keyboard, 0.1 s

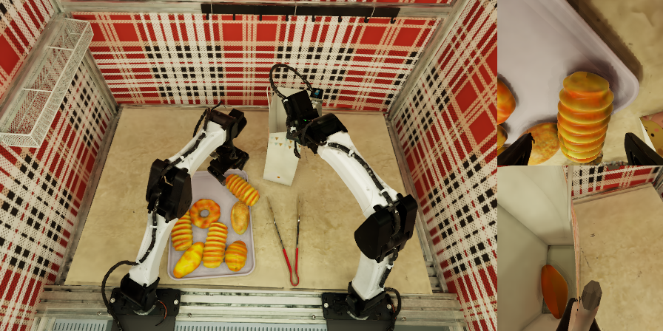R 182 709 573, 21 72 66, 96 0 -30, 2. L -49 890 520, 12 99 -12, 69 1 73, 82. Camera 970, 1 85 53, 100 -1 0

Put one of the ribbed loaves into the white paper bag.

R> x2 L> f6
